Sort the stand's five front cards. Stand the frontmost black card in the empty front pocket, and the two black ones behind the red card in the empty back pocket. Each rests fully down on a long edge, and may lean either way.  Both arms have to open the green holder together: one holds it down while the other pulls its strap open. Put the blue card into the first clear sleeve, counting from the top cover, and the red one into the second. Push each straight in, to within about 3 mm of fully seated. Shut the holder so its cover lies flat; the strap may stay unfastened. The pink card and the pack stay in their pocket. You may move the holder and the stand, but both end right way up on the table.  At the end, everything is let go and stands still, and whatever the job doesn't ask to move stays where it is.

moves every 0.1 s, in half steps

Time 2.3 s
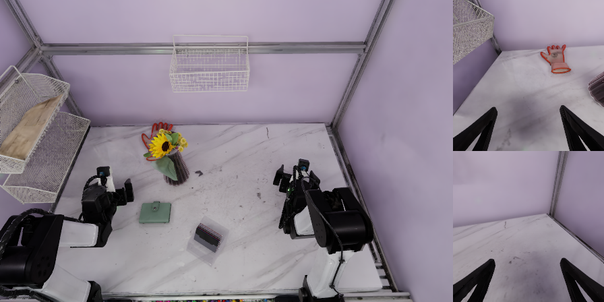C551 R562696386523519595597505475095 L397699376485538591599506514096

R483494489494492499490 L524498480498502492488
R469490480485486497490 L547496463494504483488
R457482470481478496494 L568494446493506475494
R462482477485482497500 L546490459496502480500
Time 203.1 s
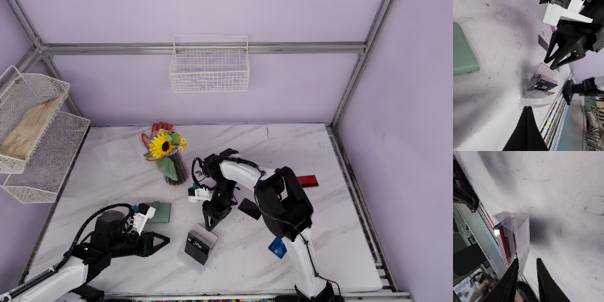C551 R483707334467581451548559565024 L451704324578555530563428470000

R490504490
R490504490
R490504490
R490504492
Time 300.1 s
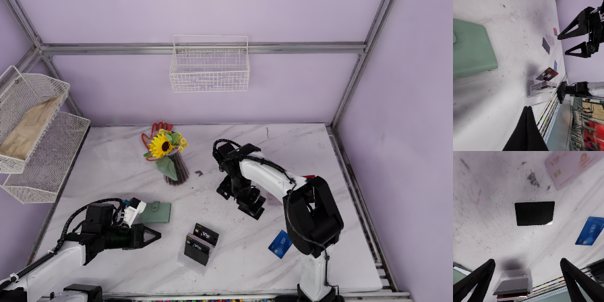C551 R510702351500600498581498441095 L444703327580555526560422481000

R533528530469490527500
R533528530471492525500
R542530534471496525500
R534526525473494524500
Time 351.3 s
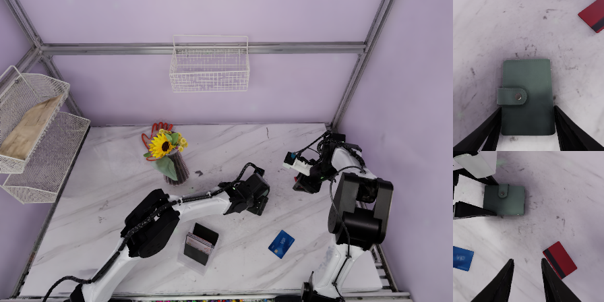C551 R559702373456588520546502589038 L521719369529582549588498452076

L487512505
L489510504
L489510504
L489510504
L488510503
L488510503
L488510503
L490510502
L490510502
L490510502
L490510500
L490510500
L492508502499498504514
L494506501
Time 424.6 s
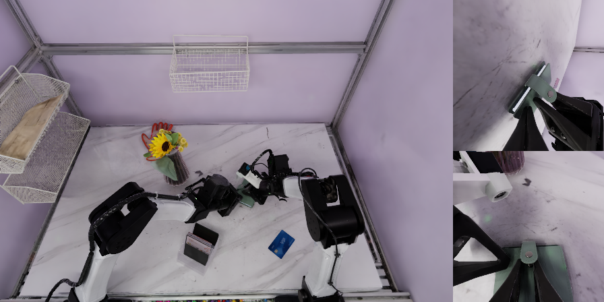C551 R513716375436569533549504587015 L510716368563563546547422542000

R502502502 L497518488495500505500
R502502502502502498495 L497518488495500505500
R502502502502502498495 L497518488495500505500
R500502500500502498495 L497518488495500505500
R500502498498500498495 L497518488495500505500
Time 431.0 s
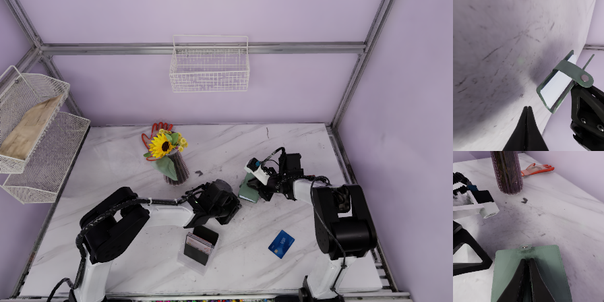C551 R516705376430559540548499587005 L509715359558570542551429548000

R491556496481504488500
R491556496481504488500
R492558493483504485500
R494560491483504485500
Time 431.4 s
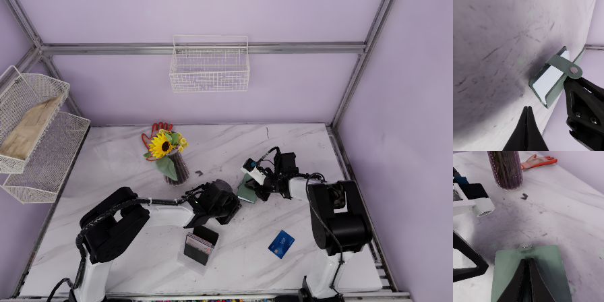C551 R515708377432563538548499588005 L509715359558570542551429548000

R496556493483504485500 L503502512502500500500
R498554492483504487500 L506500525503502497500
R500546490483504489500 L508502535507502496500
R501542487484504491500 L508508535507504496500
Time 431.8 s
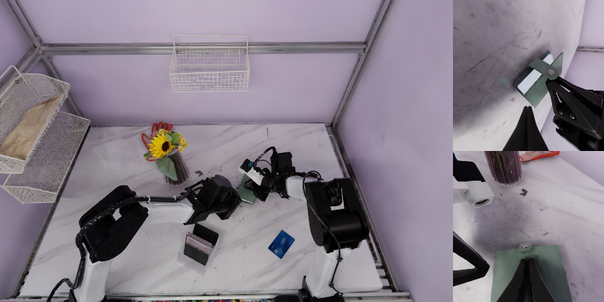C551 R514710378435566538549499587005 L509712364560566545548425546000

R501540487484504493500 L507524521502506500500
R501540487486504493500 L505540505498506502500
R501540487486504493500 L505544497497506503500
R501540487486502493500 L505546493496504501500
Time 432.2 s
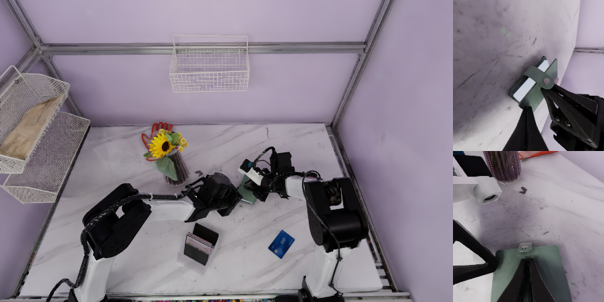C551 R514712378436567537549499587005 L510713367560565546548424544000

R501534487487502495500 L504540491496504501500
R502522489491502498500 L502540491494504501500
R501508494 L500542490495504503500
R499504496 L499548488493504504500
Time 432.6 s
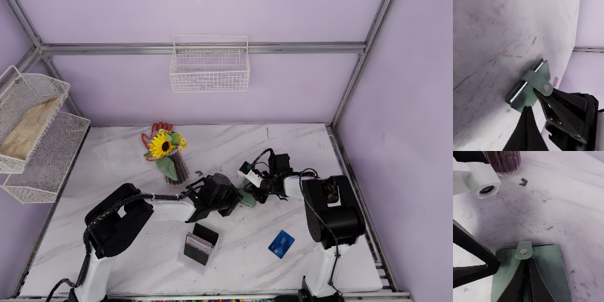C551 R514715377437570535550502586005 L510714367561564546548423543000

R499502496 L497550488493502504500
R499502496 L497546488493502504500
R499502496 L497542488495502503500
R499502496 L497540488495502503500
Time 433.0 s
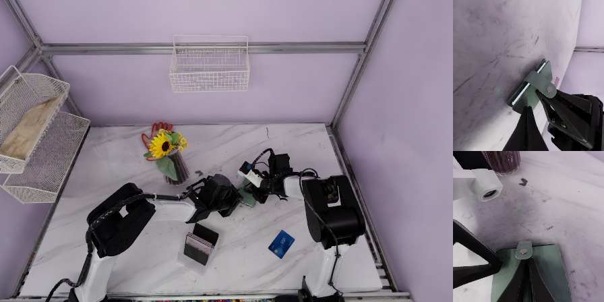C551 R514715377437570535550502586005 L511715367561564546548423543000

R499502496 L497540488493502504500
R499504496 L495542487493502506500
R499502496 L495542485493502506500
R499502496 L495536487493502504500
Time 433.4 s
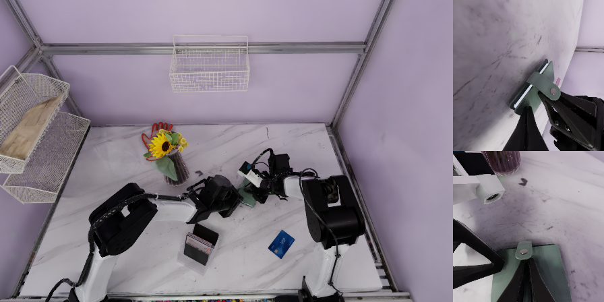C551 R514715377437570535550502586005 L511716367561564546548423543000

R499502496 L495528487495502503500
R499502496 L493528487493502504500
R499502496 L491526488493502506500
R499502496 L491526488493502506500
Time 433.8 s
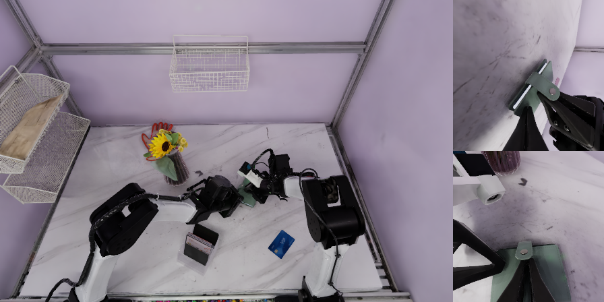C551 R514715377437570535551502586005 L511716367562563547547422542000

R499502496 L491526488493502506500
R499502496 L491526488493502506500
R499500496 L491524488493500508500
L491524488493500508500
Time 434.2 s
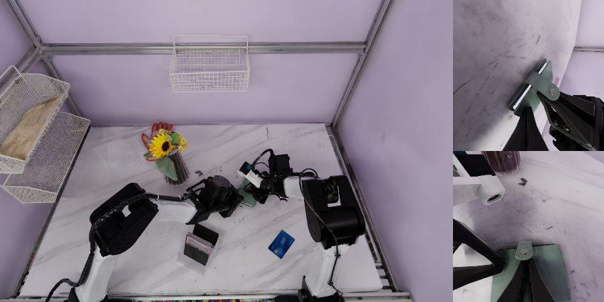C551 R514715377437570535551502586005 L511716367563562547547422542000

R499500496 L492524490493500508500
R499500496 L490524492493500508500
R499500496 L490522492493500508500
L490522490493500508500
L492522490493500508500
L492522490493500508500
L490522490493500508500
L490520492493500506500
L490520492493500506500
L492520491493500508500
L492520490493500508500
L492520490495500507500
L492520491493500508500
L490520492495500507500
L490520492495500507500
L490520492495500505500
R498500498500498500514 L490520492495500507500
R500500500500498500507 L490520492495500507500
R500498500 L492520491493500508500
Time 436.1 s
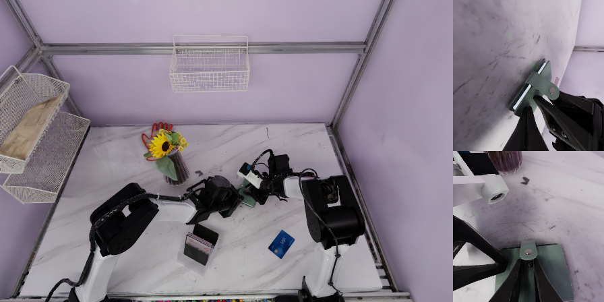C551 R514716376437570534550503587014 L511716367563562547546422542000

R503498505 L490520492493500508500
R501498504 L490520492493500508500
R501498504 L492520491493500508500
R501498504 L492520490493500508500
L492520490493500508500
L490520492493500508500
L490520492493500508500
L490520492493500508500
L492520491493500508500
L492520491493500508500
L492520491493500508500
L490520492493500508500
L492520491493500508500
L492520490493500508500
L492520490493500508500
L490520492493500508500
L490520492493500508500
R498492502500496500500 L490520492493500508500
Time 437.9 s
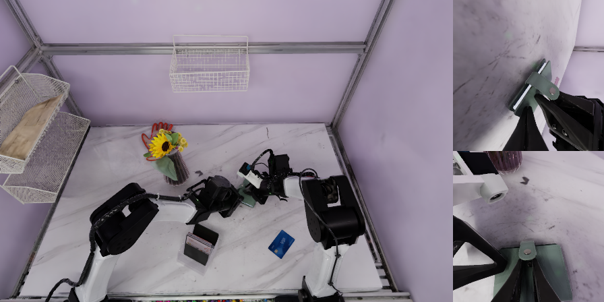C551 R514716376437570534550503587012 L511716367563562547546422542000

R497484503500490500500 L492520491493500508500
R487480507500490502494 L492520491493500508500
R480478512502492502494 L492520490493500508500
R473486516 L490520492493500508500
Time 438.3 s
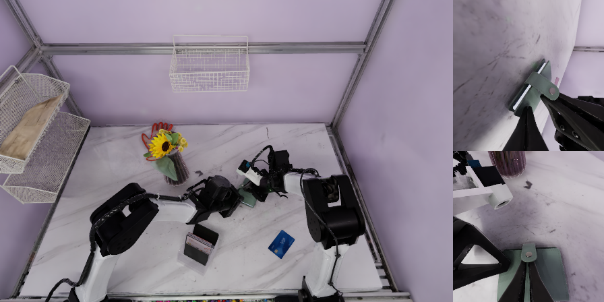C551 R513713376435570530546505589003 L511716368563562547546422542000

R470494521 L490520492493500508500
R467500526 L490520492493500508500
R469504527 L490520490493500508500
R476504530505506497500 L492520490493500508500
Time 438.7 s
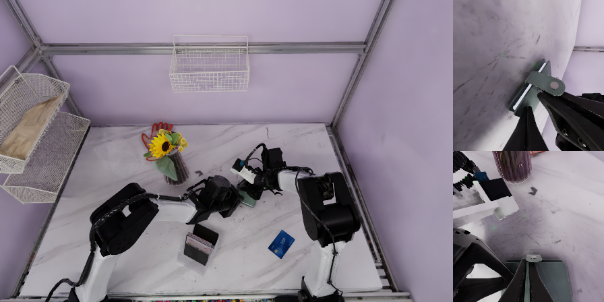C551 R507712377434570527543506590003 L511716368563562547546422542000

R482506530505506497500 L490520490493500508500
R486506532507508496500 L490520490493500508500
R487508536509508496500 L490520492493500508500
R487510536509508496500 L490520490493500508500
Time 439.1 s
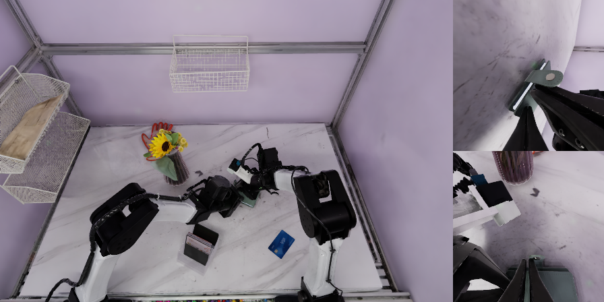C551 R505714377433570525543508590003 L511716368563562547546422542000

R488510537511508496500 L490520490493500508500
R490510537511508496500 L490520490493500508500
R490508539513508495500 L490520490493500508500
R494506536513508493500 L490520490493500508500
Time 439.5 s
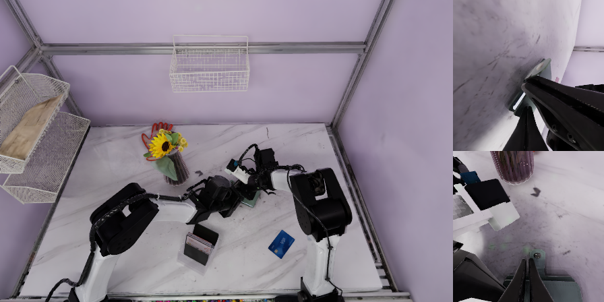C551 R502716378433570525543509590003 L511716368563562547546422542000

R497502535513508495500 L490520490493500508500
R518486525513508495500 L490520490493500508500
R536474517513508495500 L492520490493500508500
R547478510513508495507 L490520490493500508500
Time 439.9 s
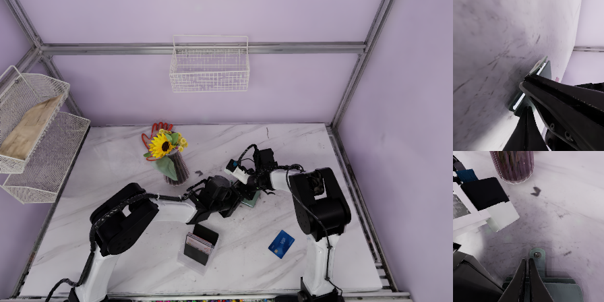C551 R503716378433570525543509590004 L511716368563562547546422542000

R552480505513506495507 L490520490493500508500
R546484502513504495500 L490520492493500508500
R528488504512502497500 L490520490493500508500
R523488503512502497507 L490520490493500508500
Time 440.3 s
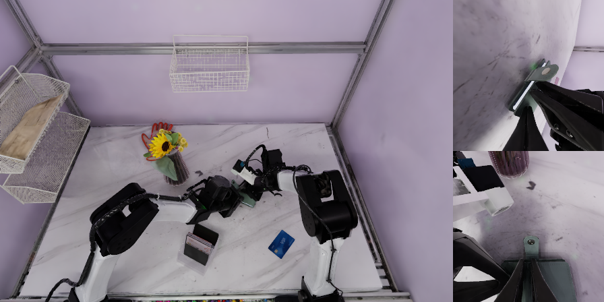C551 R509716377434571526545508589010 L511716368563562547546422542000

R521488504512502497507 L492520490493500508500
R526486505512502497500 L490520490493500508500
R528488506512502497500 L490520492493500508500
R528488504512502497500 L490520492493500508500
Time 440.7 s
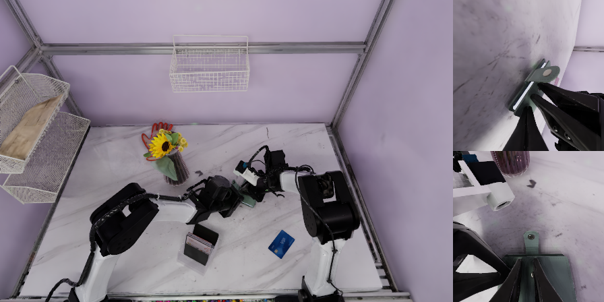C551 R511715376434570526544508589015 L511716368563562547546422542000

R527490502511504496500 L490520490493500508500
R523490503511504496500 L492520490493500508500
R520492506509504494500 L492520490493500508500
R516494509509504494500 L490520490493500508500
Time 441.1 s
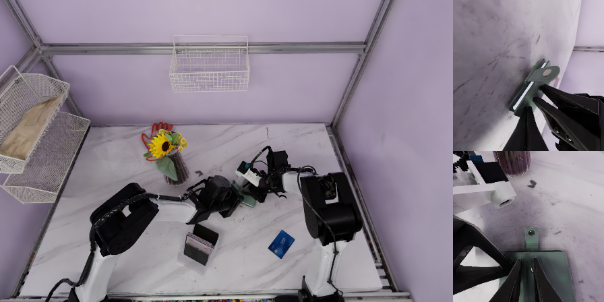C551 R512715375433569527543507590015 L511716368563562547546422542000

R516494509509504494500 L490520492493500508500
R516494509509506494500 L490520492493500508500
R516494509507506494500 L490520490493500508500
R514494509507506494500 L492520490493500508500
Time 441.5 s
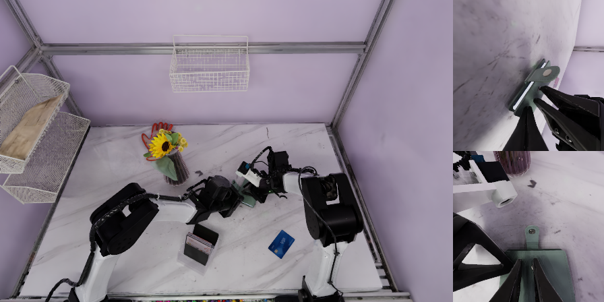C551 R513714375434570528544506590015 L511716368563562547546422542000

R511496512507504496500 L490520490493500508500
R506498509505502497500 L490520490493500508500
R502498508 L490520492493500508500
R499496506 L490520490493500508500
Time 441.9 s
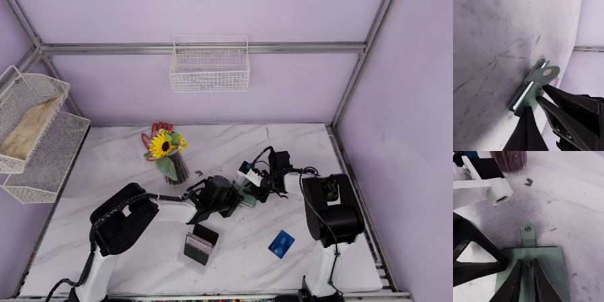C551 R514714376435570530545504589015 L511716368563562547546422542000

R499496504 L490520490493500508500
R498496502 L492520490493500508500
R498498502 L490520490493500508500
L490520492493500508500
L490520492493500508500
R502502500 L490520490493500508500
R506506499 L492520490493500508500
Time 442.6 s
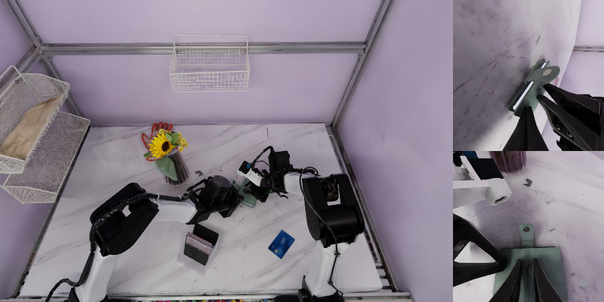C551 R514714376436570531545503589015 L511716368563562547546422542000

R506508499 L492520490493500508500
R503510497 L490520490493500508500
R501514494 L490520492493500508500
R498516492 L490520492493500508500
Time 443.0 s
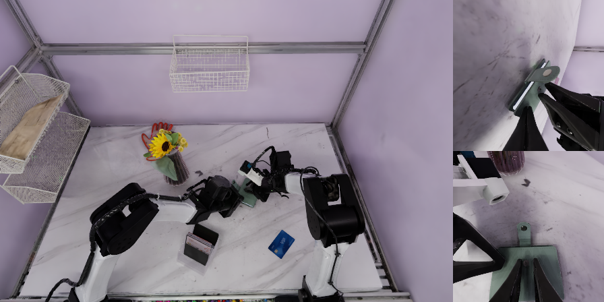C551 R515714377436570532545501589015 L511716368563562547546422542000

R498516492 L490520490493500508500
R499514494 L492520490493500508500
R499514494 L492520490493500508500
R498514492 L490520490493500508500
R498514492 L490520492493500508500
R498514492 L490520492493500508500
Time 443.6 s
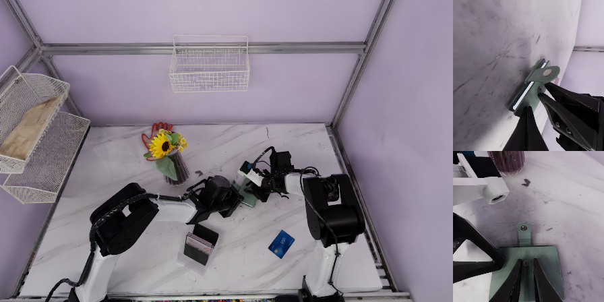C551 R515715377436570532545501589015 L511716368563562547546422542000

R499514494 L490520490493500508500
R499512494 L490520490493500508500
R499510496 L490520490493500508500
R499506496 L490520490493500508500
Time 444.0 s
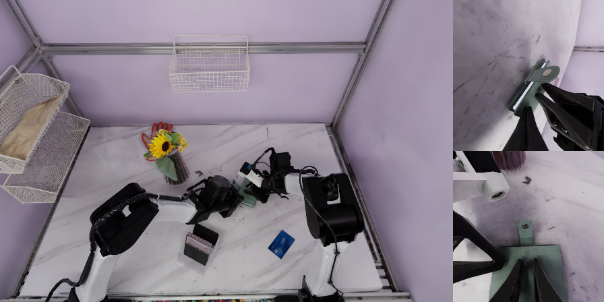C551 R515716376435570531545502589015 L511716368563562547546422542000

L490520490493500508500
L490520490493500508500
L490520490493500508500
L490520490493500508500
L490520490493500508500
L490520490493500508500
L490520490493500508500
L490520490493500508500
R500502498500500500495 L490520490493500508500
R500502498500500500495 L490520490493500508500
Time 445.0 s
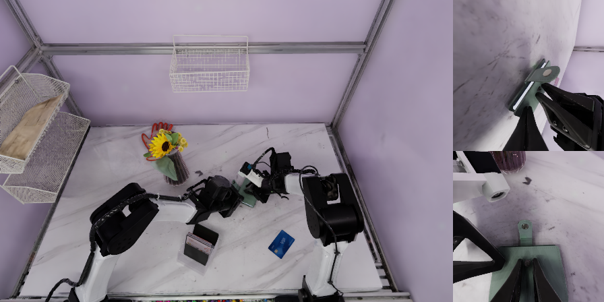C551 R515716376435570531545502589012 L511716368563562547546422542000

R500502498500500500495 L490520490493500508500
R500502498498500500495 L490520490493500508500
R500502498498502498495 L490520490493500508500
R500502498498502498495 L490520490493500508500
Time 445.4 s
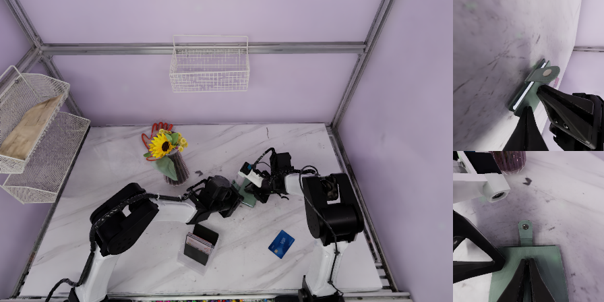C551 R515716376435569531545502589004 L511716368563562547546422542000

L490520490493500508500
L492520490493500508500
R502502500500502498509 L490520490493500508500
L490520490493500508500
L490520492493500508500
L490520490493500508500
R504502499 L490520490493500508500
R504502499 L492520490493500508500
R504502499 L490520490493500508500
L490520490493500508500
L490520492493500508500
L490520490493500508500
L490520490493500508500
L490520490493500508500
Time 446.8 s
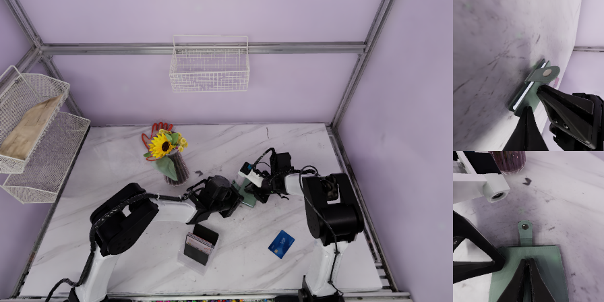C551 R515716376435569531545503589005 L511716367563562547546422542000

L490520490493500508500
L489508486493500508500
L486496483493500508500
L486494472491498508500
L484492465488496511500
L484490454486496511500
L487488448484496512500
R502494498501500504500 L490488455488496509500
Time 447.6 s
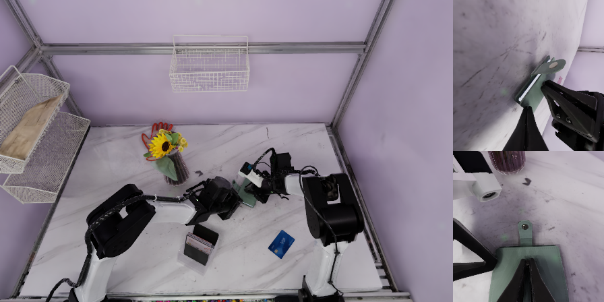C551 R515716376435569531546502589005 L510717364559567544549426546000

R503488497504500507500 L493488467491498506500
R503482495504498511500 L497482478
R505476497507498515500 L513452503507498492500
R506470499508498519500 L513452503507498492500
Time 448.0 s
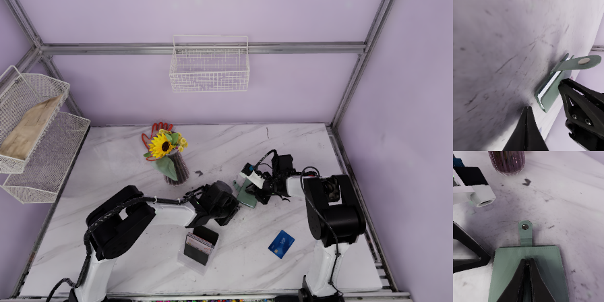C551 R516716376434567533546503589005 L507721360556573540553431550000

R505466497511498520500 L513454503507498492500
R504460499513496522500 L513454503507498492500
R502454502513496524500 L516456507506498490500
R501450506516494525500 L515456513508498490500
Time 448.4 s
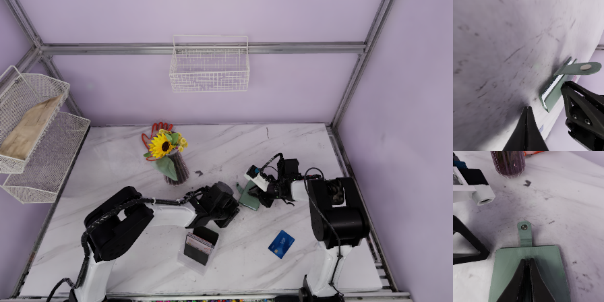C551 R518715373431563534548505588005 L507721357554575538555434552000

R500446508518494525500 L516458519510498488500
R497446513519494522500 L517458521512498487500
R497444513521494522500 L517462521512498487500
R497442515524494524500 L514468519510498490500
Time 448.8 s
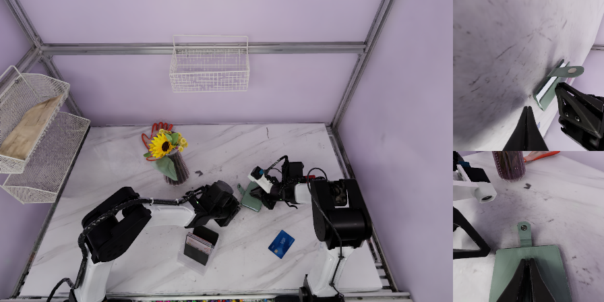C551 R520715372428559535548507587005 L508717358556573540553432551000

R497442515523492522500 L512480516507498492500
R494442518521492520500 L506488511505498497500
R490444521520492516500 L504492509
R488446519521492514500 L502496508
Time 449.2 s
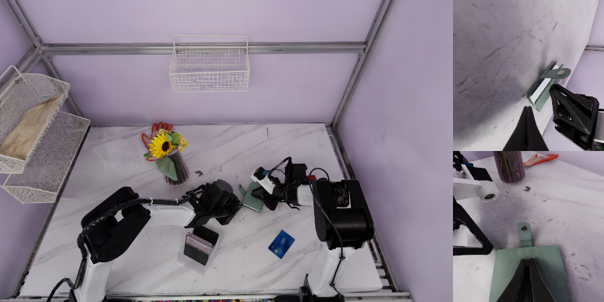C551 R520714371426557536549508587005 L509716359557571542551430550000

R488446519521492514500 L501496506
R488446519521492514500
R490450519519492512500
R493464514512494510500
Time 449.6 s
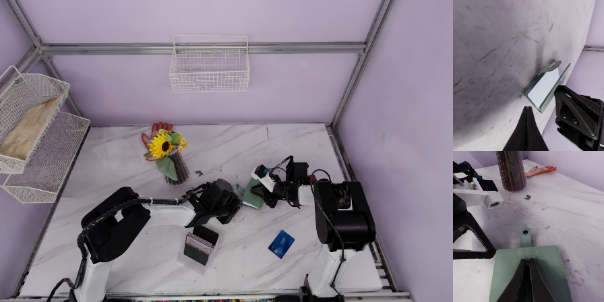C551 R519710373423551538546505588005 L509715360557570543550429549000

R494478510507496505500 L500504498
R496486509
R498490509
R499494506
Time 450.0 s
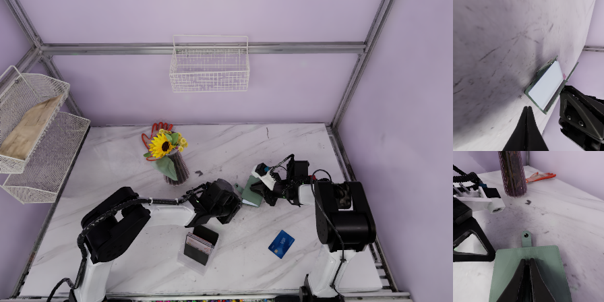C551 R519707374421549538545503589005 L509715360557570543550429549000

hold
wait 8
R502504500
R502504500504500507500
R500504500507500515500
